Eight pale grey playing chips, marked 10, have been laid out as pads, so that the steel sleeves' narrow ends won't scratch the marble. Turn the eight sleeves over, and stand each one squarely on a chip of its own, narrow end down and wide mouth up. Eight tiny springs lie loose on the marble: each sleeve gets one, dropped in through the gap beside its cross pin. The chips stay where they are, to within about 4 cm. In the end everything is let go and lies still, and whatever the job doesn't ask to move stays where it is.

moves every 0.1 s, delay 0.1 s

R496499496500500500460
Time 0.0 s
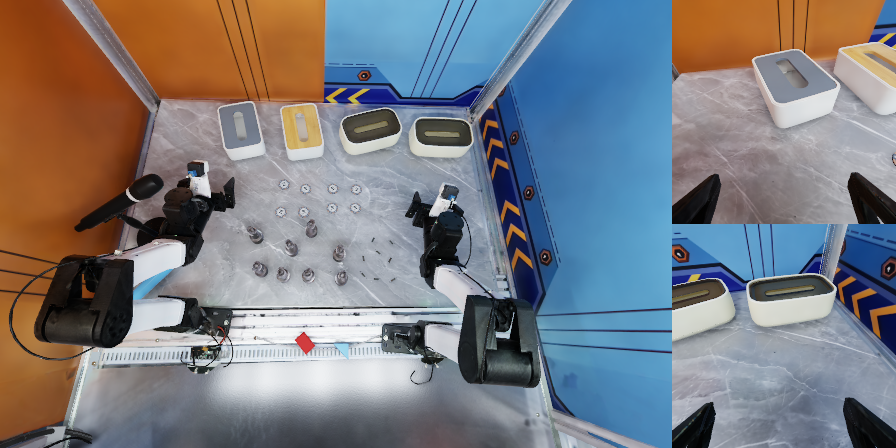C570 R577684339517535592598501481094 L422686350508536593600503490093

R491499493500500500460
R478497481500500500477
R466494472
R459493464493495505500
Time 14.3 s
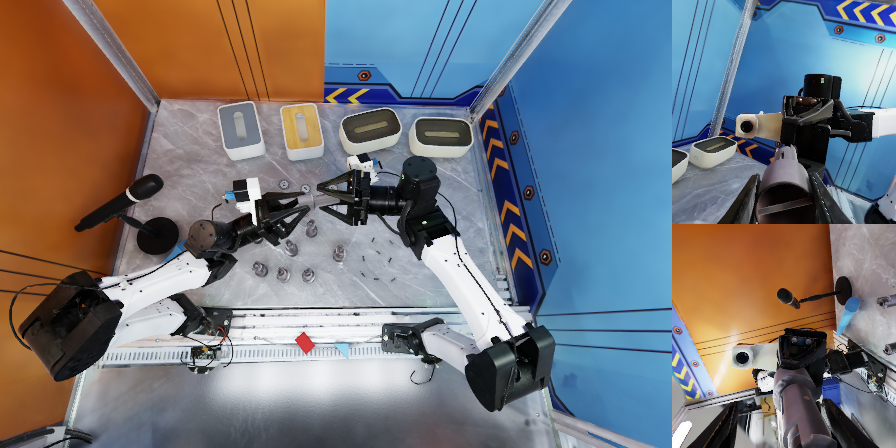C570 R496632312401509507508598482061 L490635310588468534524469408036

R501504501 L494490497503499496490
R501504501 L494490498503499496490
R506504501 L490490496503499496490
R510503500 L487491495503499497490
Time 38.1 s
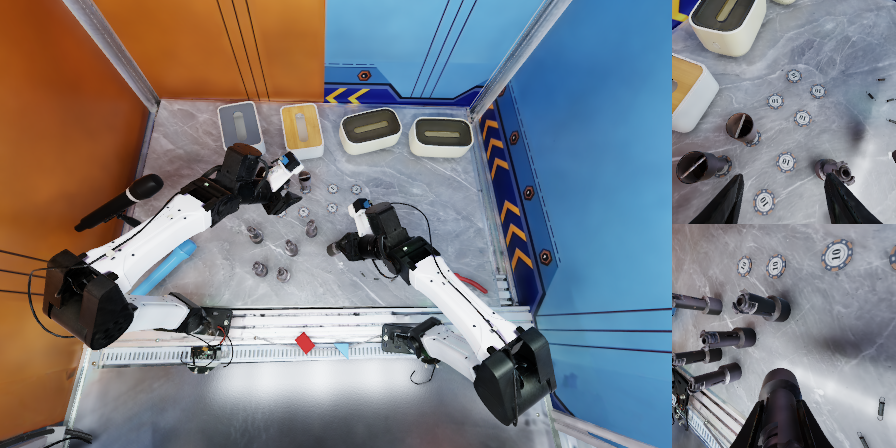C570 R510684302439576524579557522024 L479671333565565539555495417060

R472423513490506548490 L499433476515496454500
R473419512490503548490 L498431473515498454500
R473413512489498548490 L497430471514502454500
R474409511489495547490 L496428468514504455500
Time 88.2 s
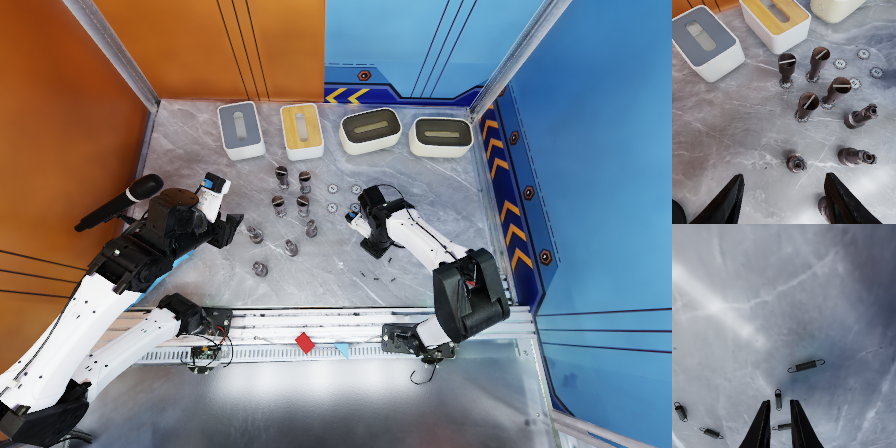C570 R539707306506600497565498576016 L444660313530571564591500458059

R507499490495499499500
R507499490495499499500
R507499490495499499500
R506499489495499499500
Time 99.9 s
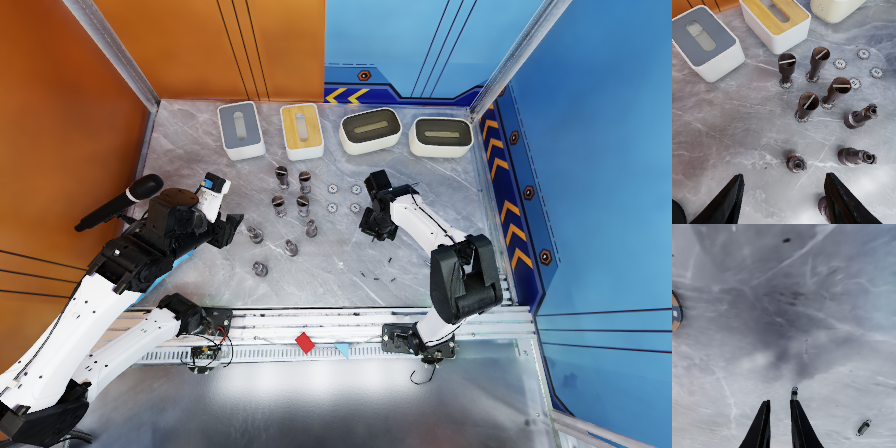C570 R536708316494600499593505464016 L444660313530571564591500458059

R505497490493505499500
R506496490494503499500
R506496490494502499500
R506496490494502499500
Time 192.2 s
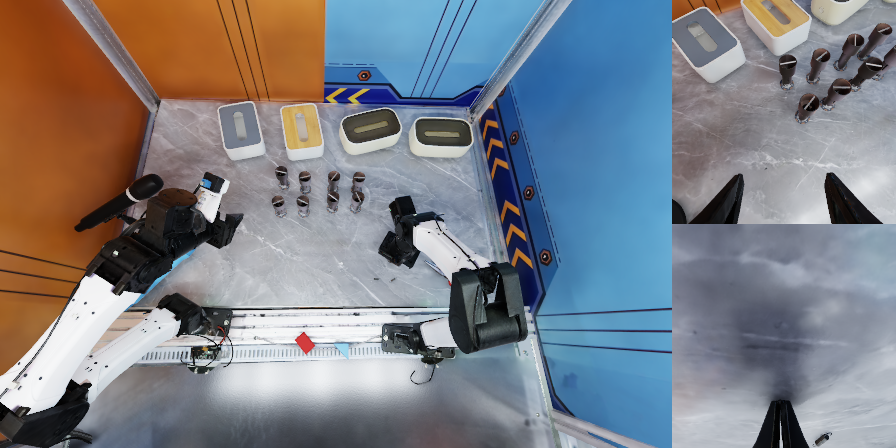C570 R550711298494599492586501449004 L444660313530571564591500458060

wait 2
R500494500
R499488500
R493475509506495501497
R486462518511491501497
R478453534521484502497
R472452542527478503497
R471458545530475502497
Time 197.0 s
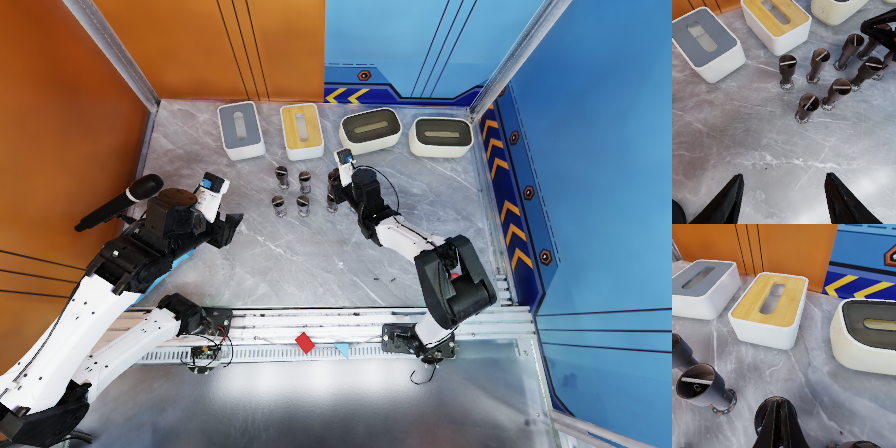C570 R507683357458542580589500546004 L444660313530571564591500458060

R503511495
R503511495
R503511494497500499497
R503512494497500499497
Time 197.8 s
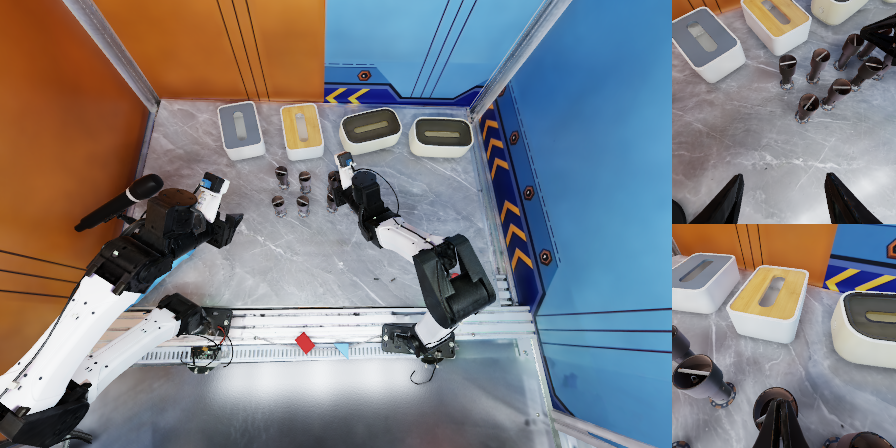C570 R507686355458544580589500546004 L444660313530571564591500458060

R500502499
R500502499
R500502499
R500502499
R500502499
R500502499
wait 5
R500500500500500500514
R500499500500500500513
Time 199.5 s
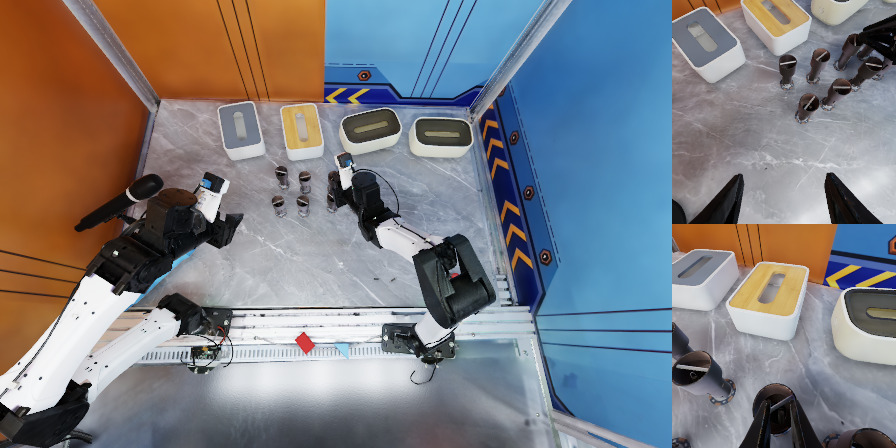C570 R507687355459545579589500546016 L444660313530571564591500458060

R508487482494495488500
R514482467492492482500
R521488448488488476500
R525498437485485472500
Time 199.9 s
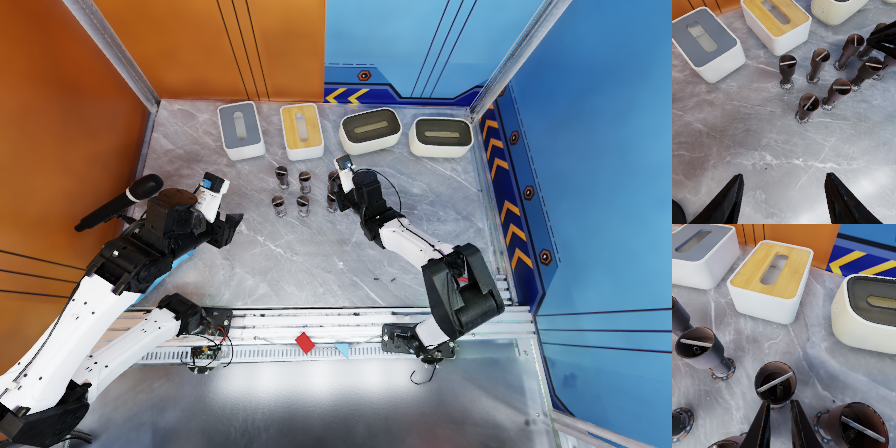C570 R510685350461555574586493550016 L444660313530571564591500458060

R528515428481482468500
R530527424478480466500
R531529422478478467500
R533527422478477467500
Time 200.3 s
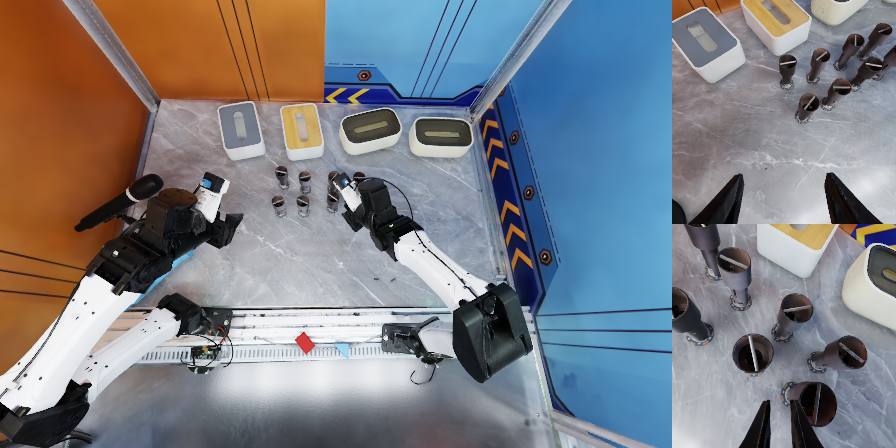C570 R517686331468574558573480566016 L444660313530571564591500458060

R534523423478476469500
R534521424478475470500
R534521424477475471500
R535522424477474472500
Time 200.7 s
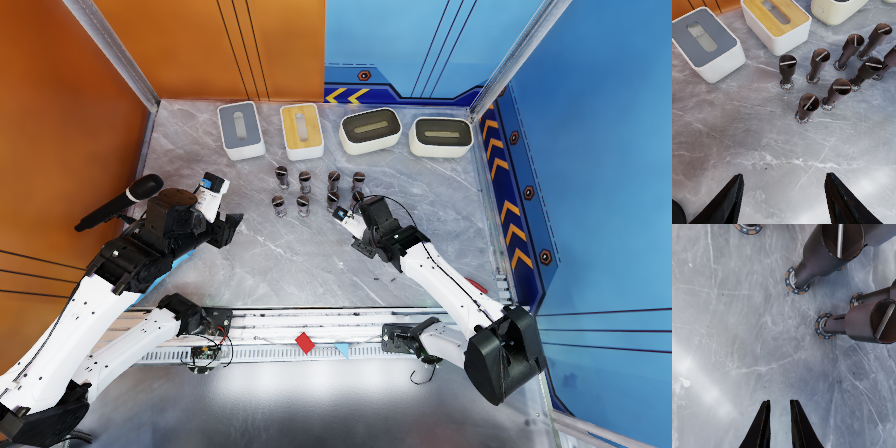C570 R526693310481591536549477584016 L444660313530571564591500458060

R534524427476474474500
R534525430476474476500
R528525446479478480500
R522525460483481484500
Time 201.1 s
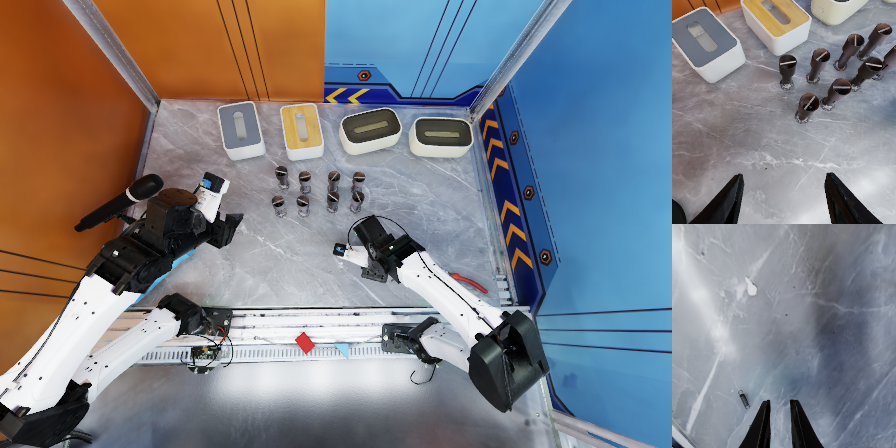C570 R534701291498599513521488597016 L444660313530571564591500458060

R515520476487486488500
R510515486491490492500
R507506492494494495500
R505501494497496497500
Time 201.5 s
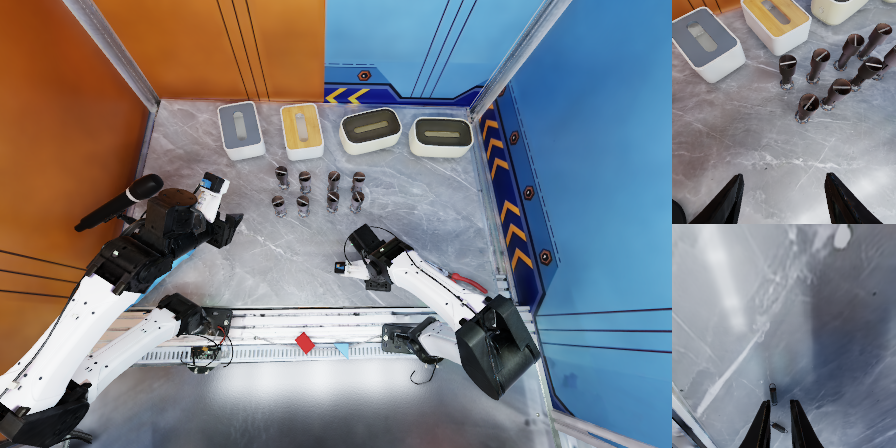C570 R537708284508600501507498600016 L444660313530571564591500458060

R505499495498497498500
R504498495498498498500
R504498495498498498500
R504498495498499498500
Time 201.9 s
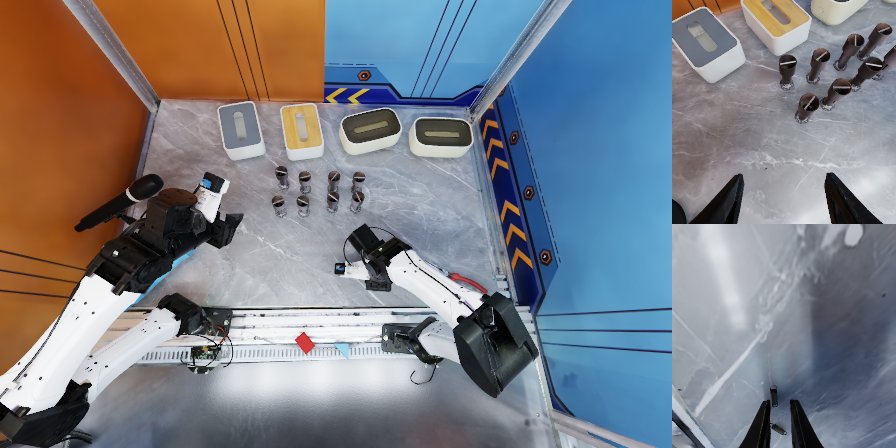C570 R537708284509600501506499600016 L444660313530571564591500458060

R504498495
R504498495
R503498496
R502499498
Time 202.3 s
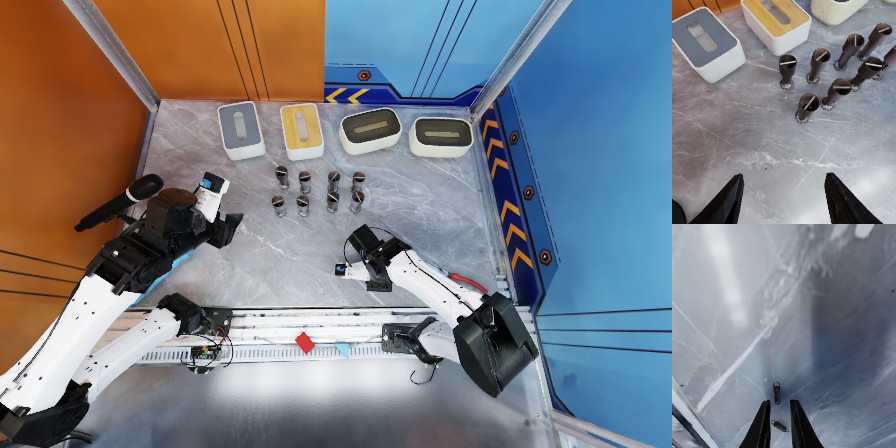C570 R538708283510600500505500600016 L444660313530571564591500458060

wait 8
R499503501
R499506501
R499509501
R499511501
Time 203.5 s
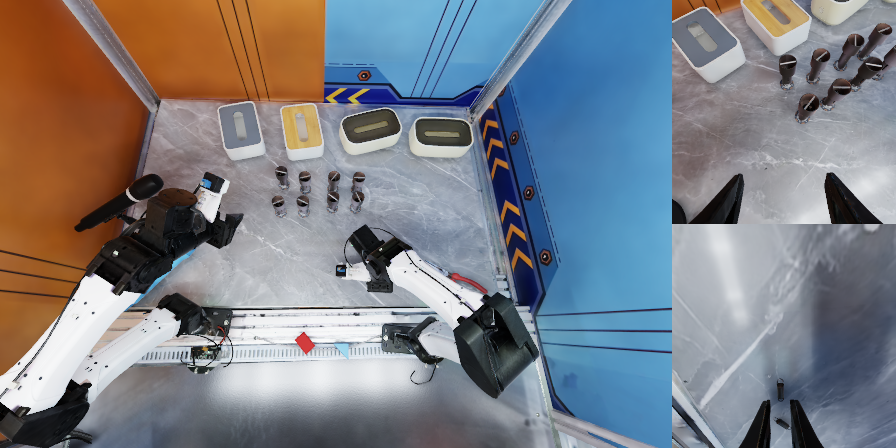C570 R539708283510599499505500600016 L444660313530571564591500458060

R499513501
R499512501
R499509501
R499507502
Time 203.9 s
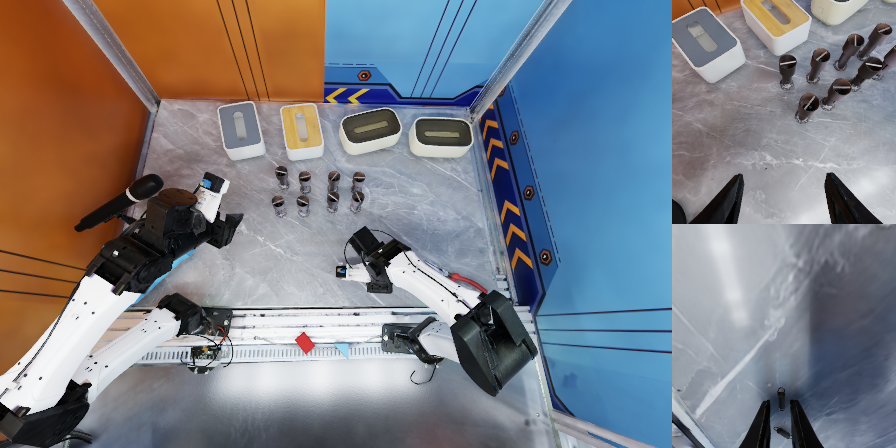C570 R539710283510599499505500600016 L444660313530571564591500458060

R499506502
R499505501
R499505501
R500504500
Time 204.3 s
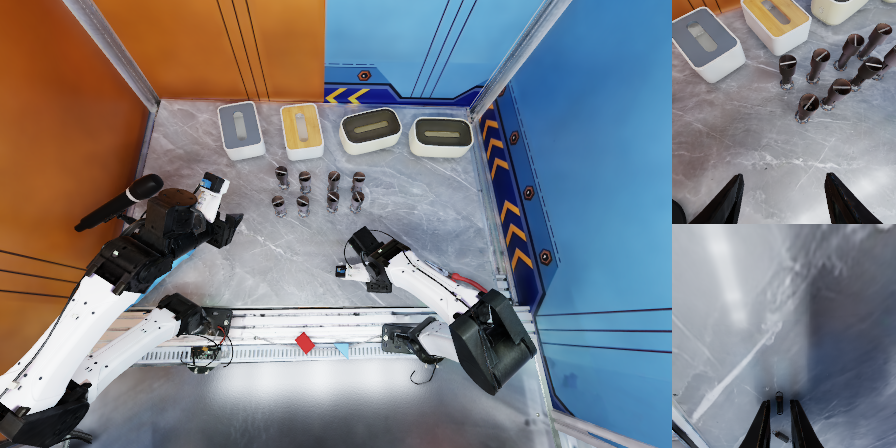C570 R538710283510599500505500600016 L444660313530571564591500458060

R500503500
hold
hold
hold
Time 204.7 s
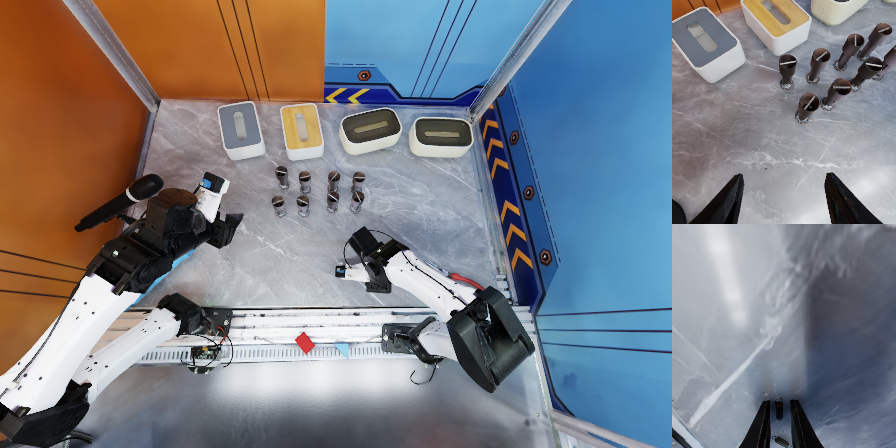C570 R538711283510599499505500600016 L444660313530571564591500458060

hold
R500500499500500500484
R500500499500500500484
R500500499500500500495
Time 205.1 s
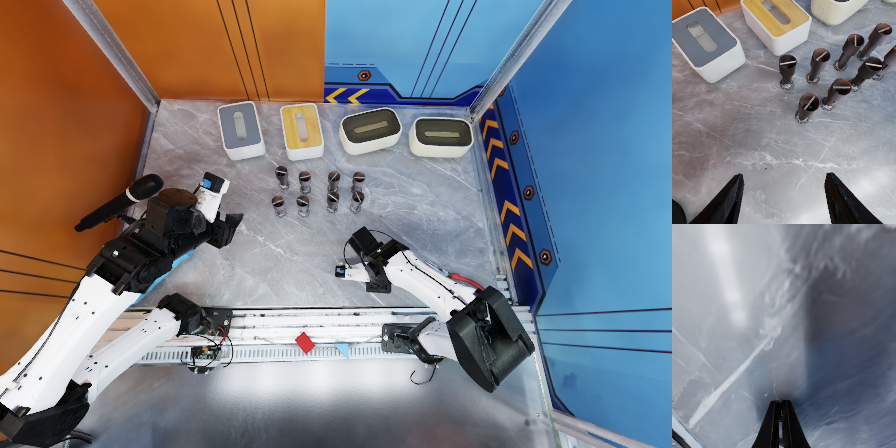C570 R538711283510599499505500600004 L444660313530571564591500458060

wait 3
R500494500
R500488500
R498477508504504503497
R496465517508509507497
R492460529515517513497
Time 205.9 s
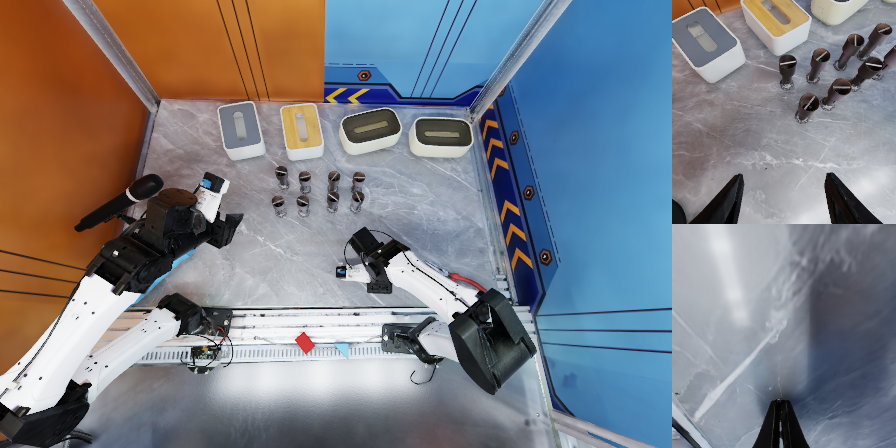C570 R539709283510600500505499600004 L444660313530571564591500458060

R492461533519523517497
R492466534520526520497
R489469538521527523497
R488471541522527525497
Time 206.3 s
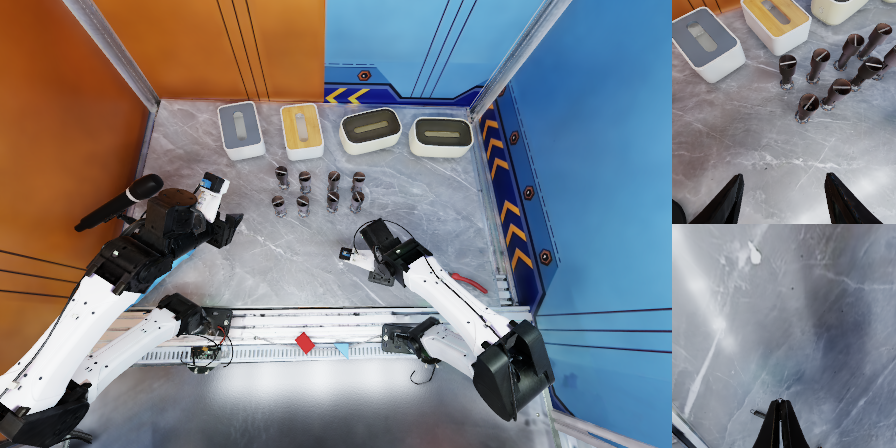C570 R537699292497598517526484595004 L444660313530571564591500458060

R487472542522527527497
R485471544523526528497
R484469548524526530497
R484466550525525532497
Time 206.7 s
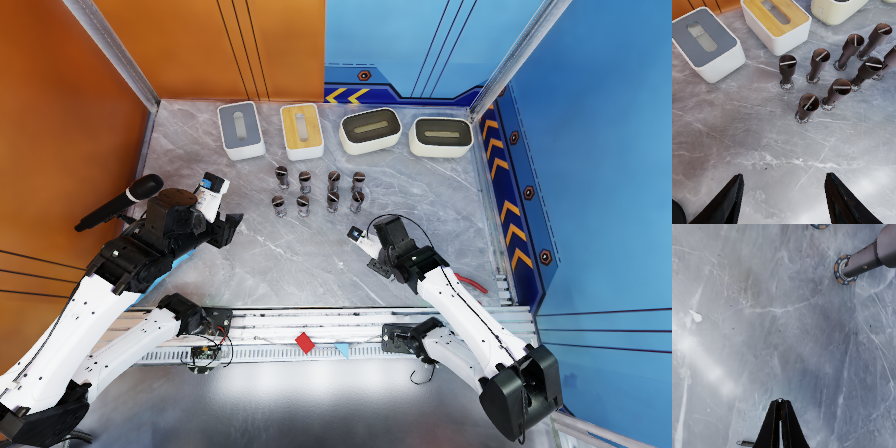C570 R535693301484591538554476581004 L444660313530571564591500458060

R485463552525525533497
R484459554527523535497
R484455556528522536497
R484453557529521537497
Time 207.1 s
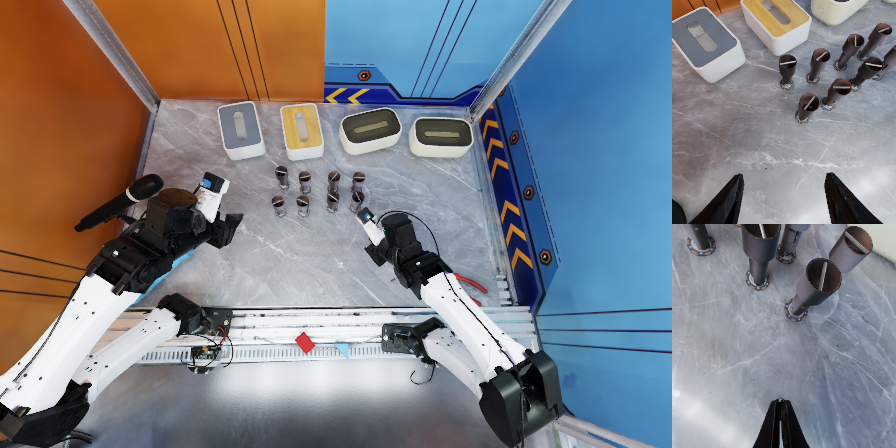C570 R532689312474577558577481561004 L444660313530571564591500458060

R485451558530520538497
R484454566525514530497
R485454573520510522497
R488465563517505515497
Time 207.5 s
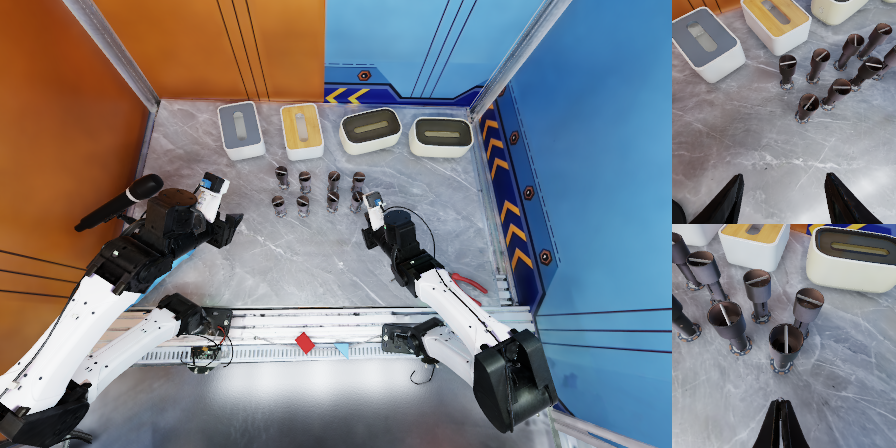C570 R529686326468559574590495543004 L444660313530571564591500458060

R489472549516502511497
R493480528514501509497
R495485518511500507497
R496482514511500506497
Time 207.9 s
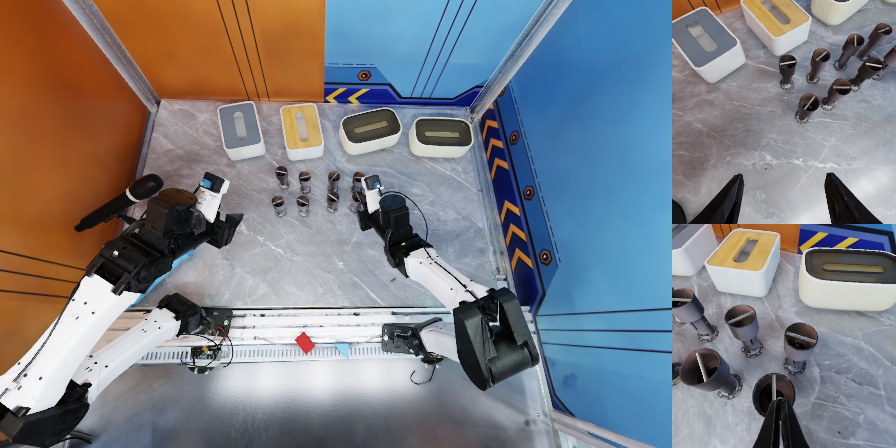C570 R526686337467553578592498540004 L444660313530571564591500458060

R498482511509500505497
R499484510508501504497
R499484509507501504497
R499485509507501504497
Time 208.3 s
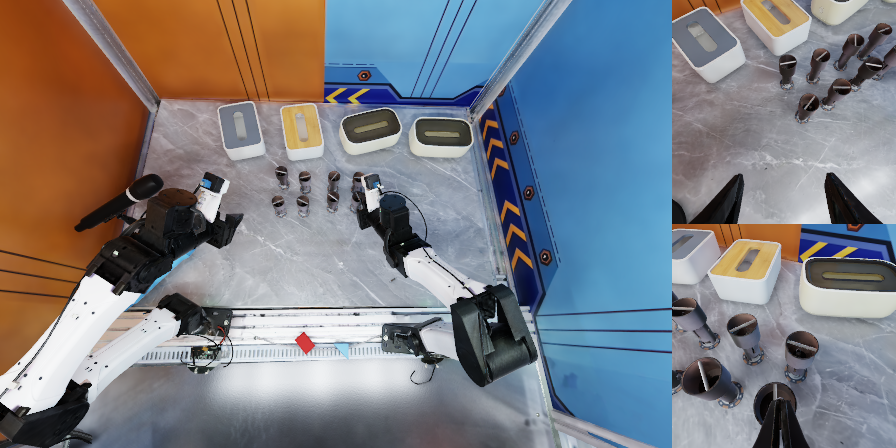C570 R525685338466550580592499540004 L444660313530571564591500458060

R499486508506501503497
R500488507505501503497
R500491505504500502497
R500493504
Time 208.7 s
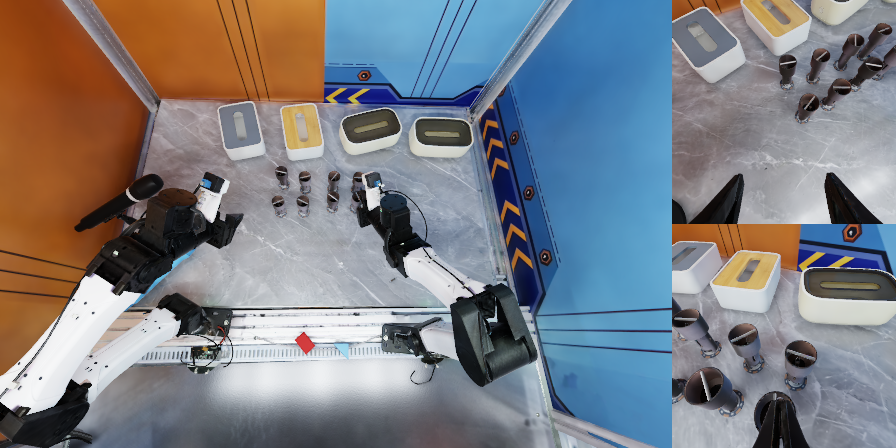C570 R525683340465546582592499539004 L444660313530571564591500458060

R499496502
hold
hold
hold
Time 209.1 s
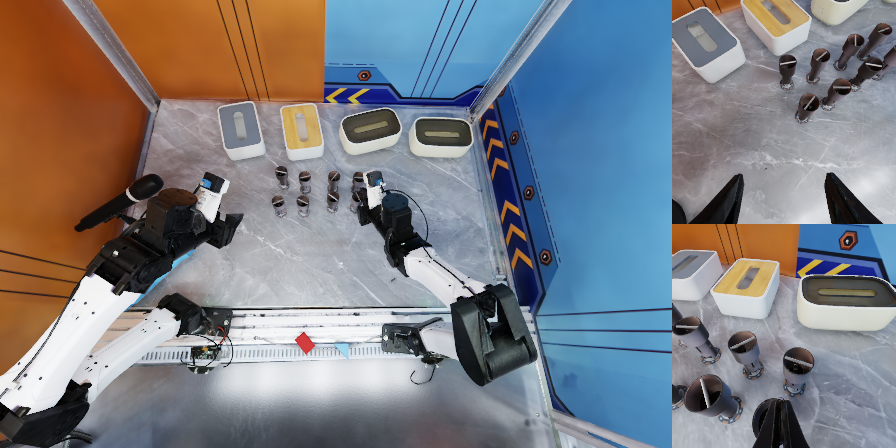C570 R525681341465544583592500539004 L444660313530571564591500458060

hold
R500504500
R501508500
R501510500
R502511500
R502511499
R502511499
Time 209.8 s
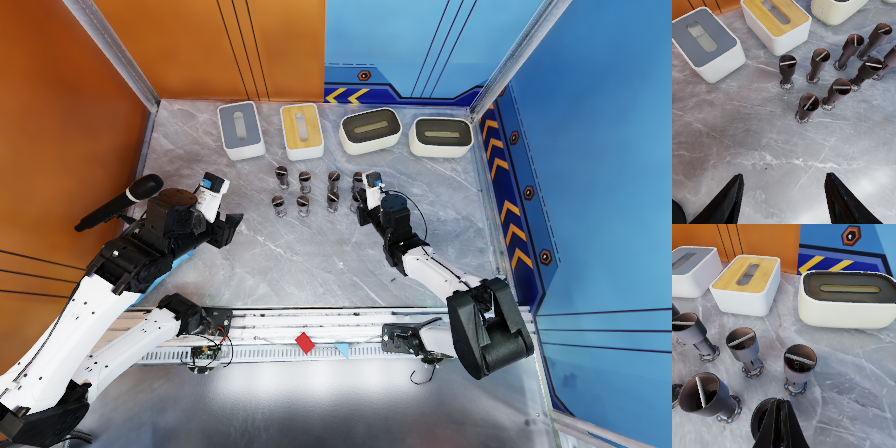C570 R525684341465545582592500540004 L444660313530571564591500458060

R501509498
R501506498
R501503499
R501502499
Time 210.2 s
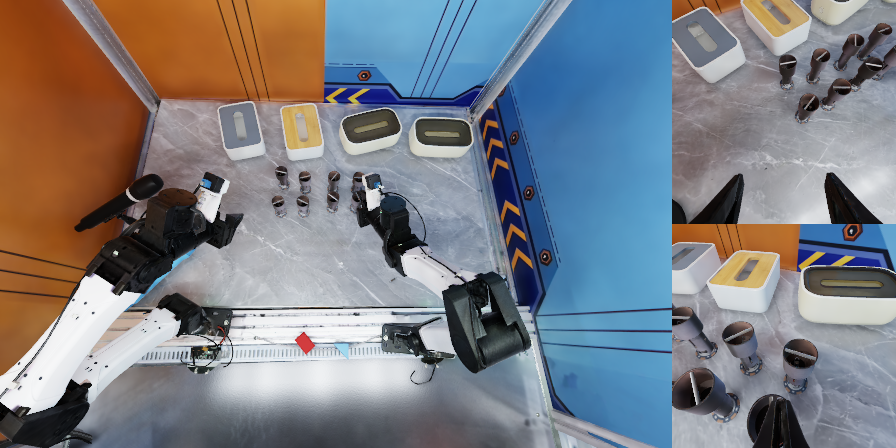C570 R525686341465544582592500540004 L444660313530571564591500458060

R501503498
R501503498
R501503498
hold
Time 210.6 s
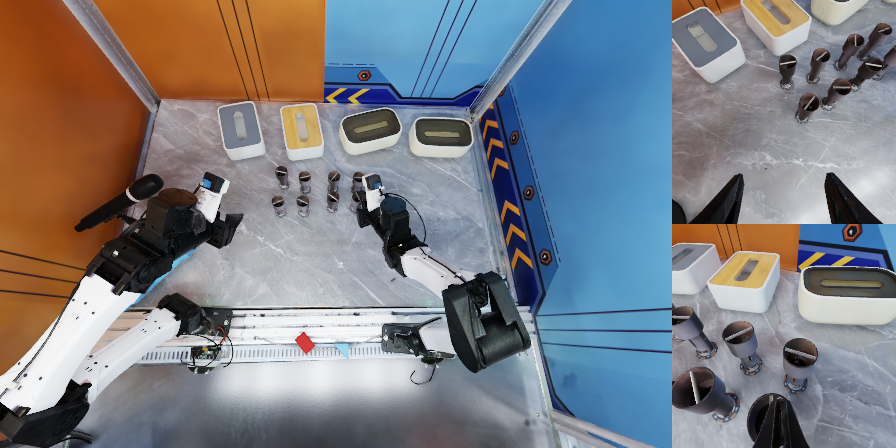C570 R525686341464544582592500540004 L444660313530571564591500458060

hold
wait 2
R501499500500500500514
R501499500500500500513
R501499500500500500510
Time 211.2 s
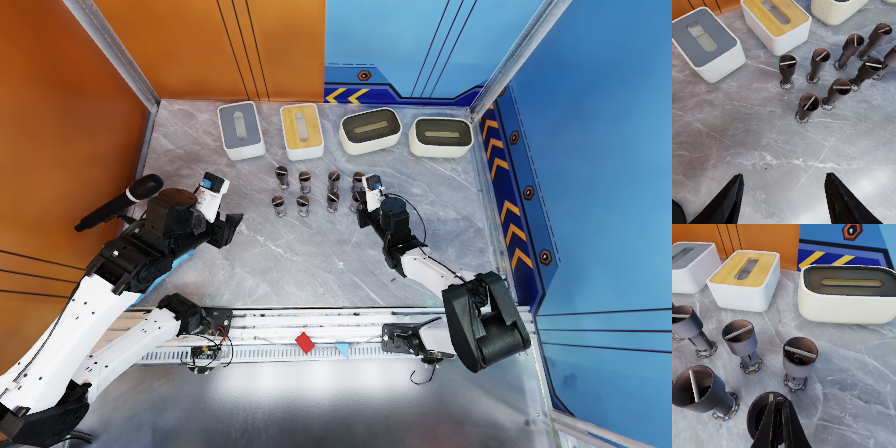C570 R525687341465544582592500540011 L444660313530571564591500458060

hold
R500494499496501501500
R500490498493503503500
R506489485485507507500
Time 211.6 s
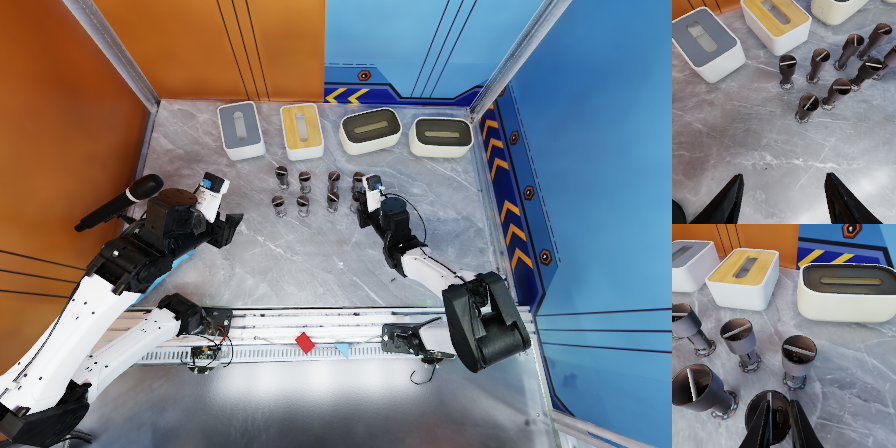C570 R526687340465546582592500539016 L444660313530571564591499458060

R511485473479511511500
R516493461473515513500
R520506454468518513500
R522519449464521513500
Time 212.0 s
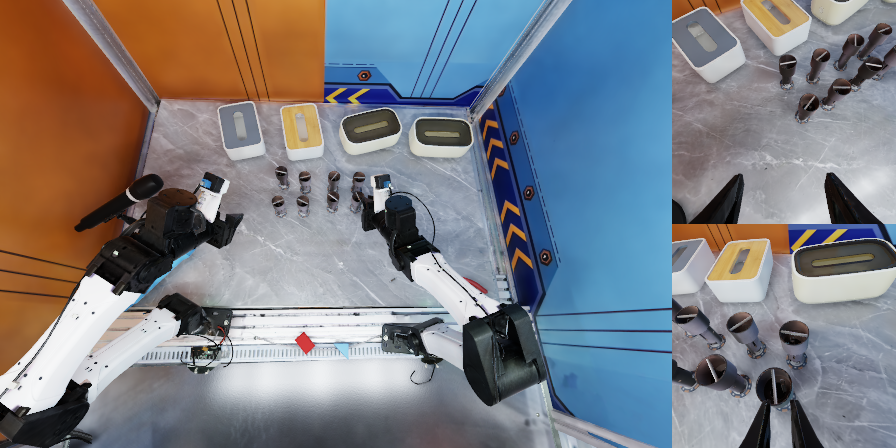C570 R529682333467555577594514530016 L444660313530571564591499458060

R523524446462523512500
R523522446463524512500
R523518447465526511500
R522516446466527510500
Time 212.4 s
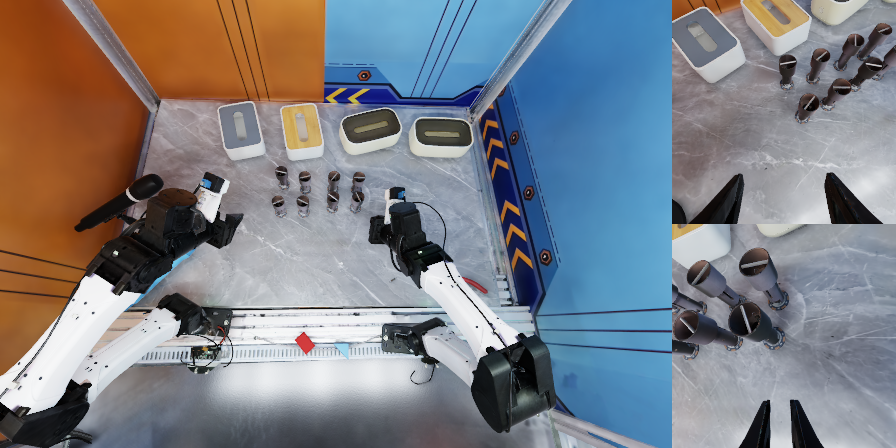C570 R535688319475576560595530503016 L444660313530571564591499458060

R521515445466527509500
R521515445467528508500
R521514445468529507500
R520515445468530505500
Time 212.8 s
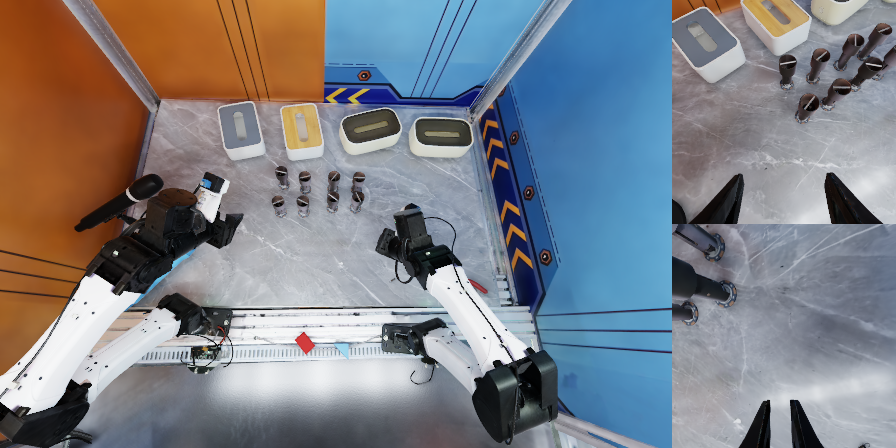C570 R542694305481590540589532469016 L444660313530571564591499458060

R520515445469530504500
R519517447469530502500
R518521448470530500500
R514525455471527499500
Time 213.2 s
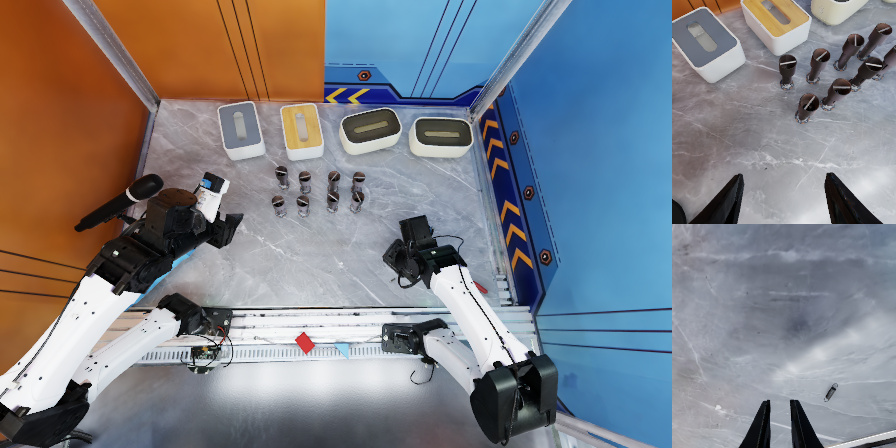C570 R548699293486597520575524438016 L444660313530571564591499458060

R511528462473524498500
R508522472479518498500
R505515480485514498500
R503507485490509498500
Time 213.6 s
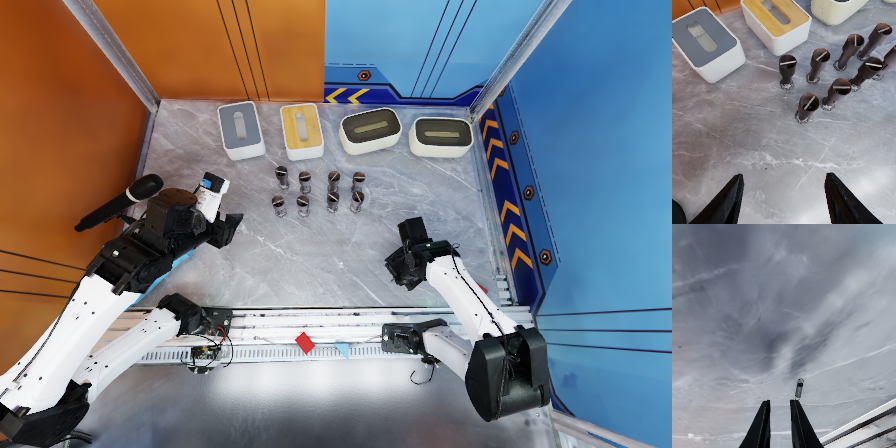C570 R551706286489599502560508421016 L444660313530571564591499458060

R503503488493506499500
R503501489494503499500
R503500489495502499500
R503500488495502498500
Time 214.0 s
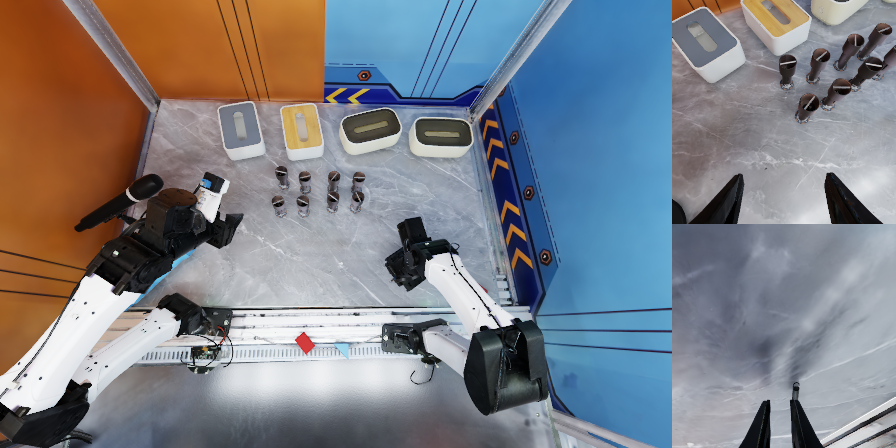C570 R551707286489599500556506418016 L444660313530571564591499458060

R503500488495502498500
R503500488495501498500
R503500490495501498500
R502500493497500499500
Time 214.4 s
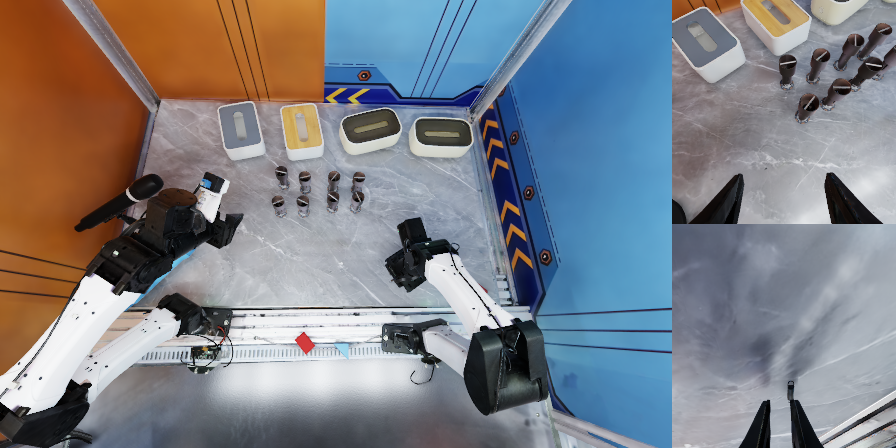C570 R551708284489599497555504417016 L444660313530571564591499458060

R502500496
R501500498
hold
hold
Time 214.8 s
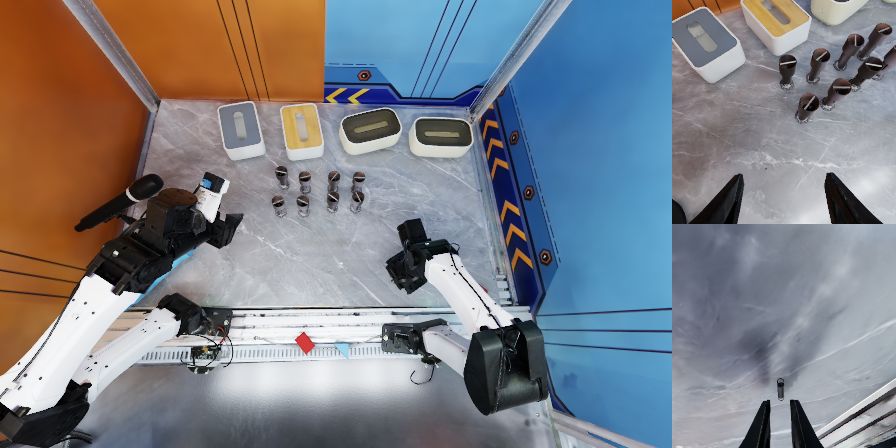C570 R551708283490599495555501416016 L444660313530571564591499458060

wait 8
R500503501
R500506501
R500509502
R500510503
R499511504
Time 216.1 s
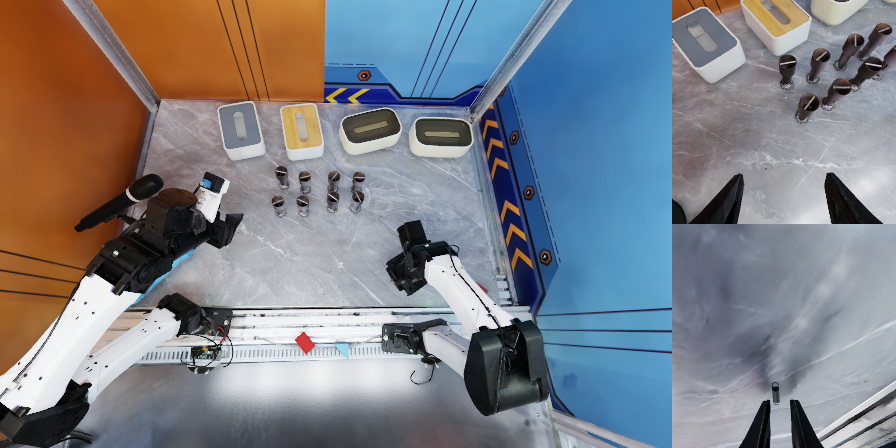C570 R552709282490599495555501416016 L444660313530571564591499458060

R499509504
R499506504
R499503504
R499503503
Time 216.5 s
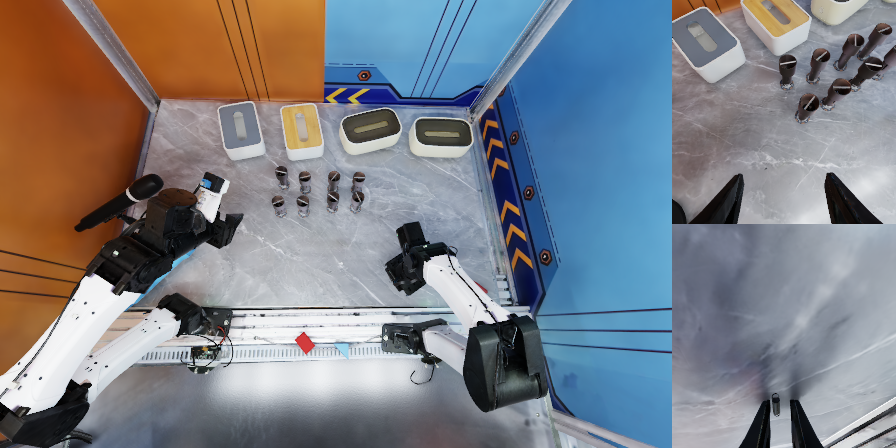C570 R552711282490599495555501416016 L444660313530571564591499458060

R500503502
R500503502
R500502502
hold
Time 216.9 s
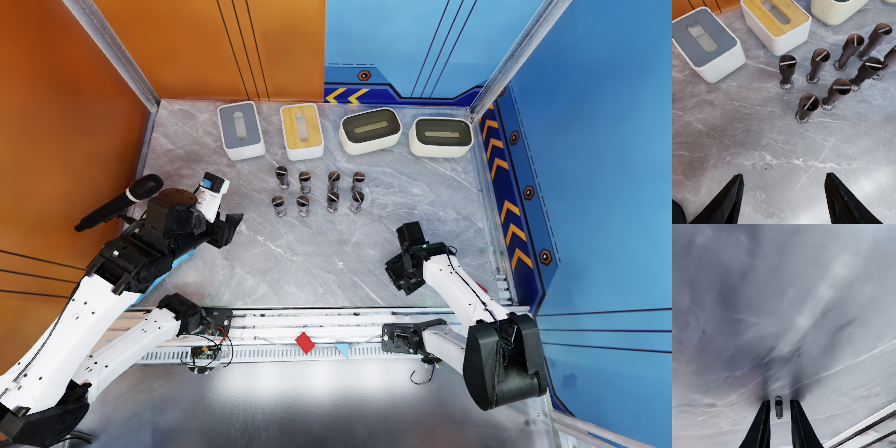C570 R552711282490599495555501416016 L444660313530571564591499458060

hold
hold
hold
R500500501500500500484
R500500501500500500484
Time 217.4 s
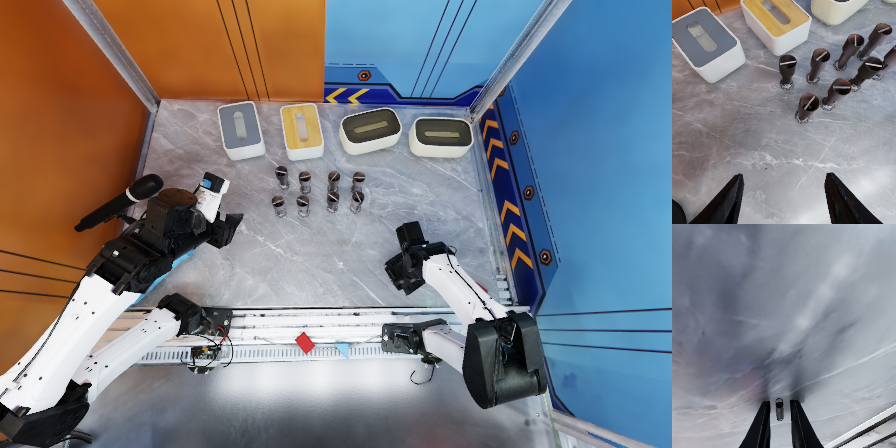C570 R552712282490599495555501416010 L444660313530571564591499458060

R499500501500500500496
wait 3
R499494502503497500497
R499489502505494499497
R494478509512487498497
R488467515518481497497
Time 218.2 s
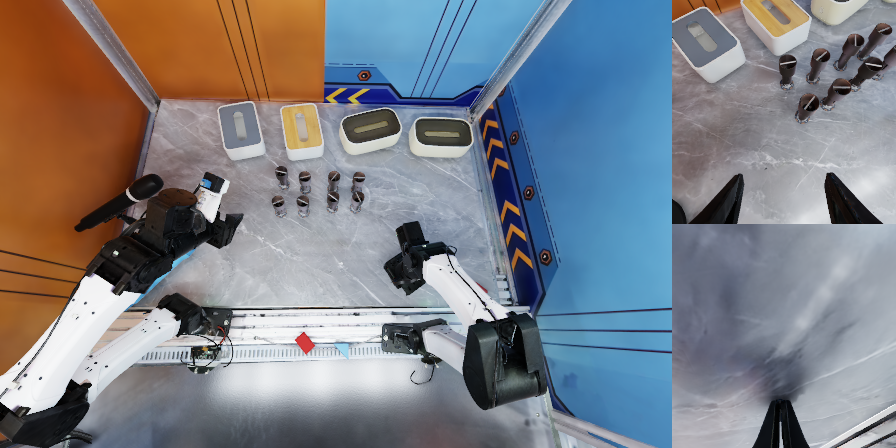C570 R551711283491600497557503418004 L444660313530571564591499458060

R481462522521476496497
R479462528523474495497
R477466532523473493497
R476468535525473492497
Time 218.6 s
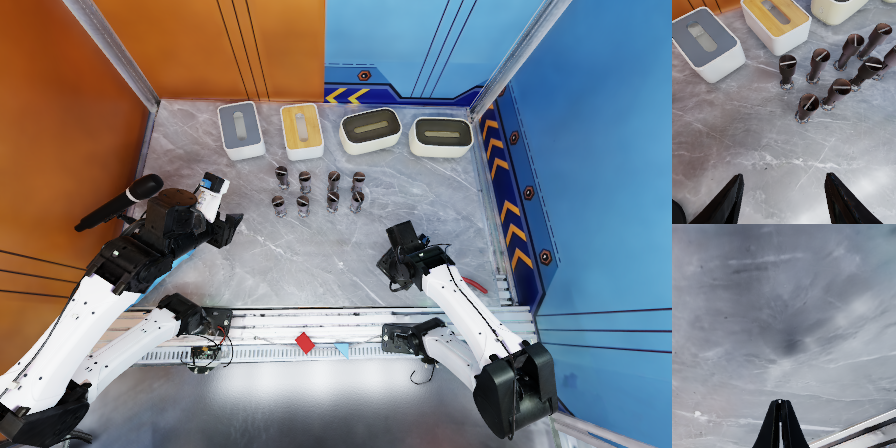C570 R545701289492598515575516436004 L444660313530571564591499458060

R473467541528474492497
R471465546530474493497
R469463549532475493497
R467461552533475493497
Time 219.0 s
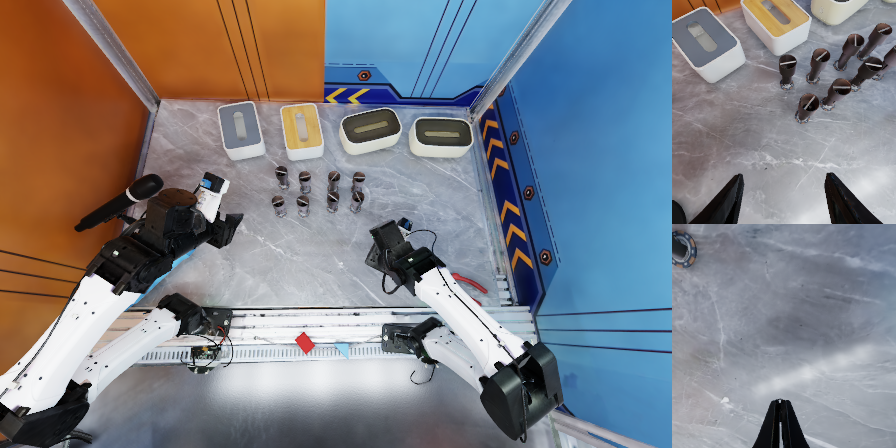C570 R537695298491594534591521465004 L444660313530571564591499458060

R465461553534475493497
R463459554534476492497
R461456556536477492497
R458453557538477493497
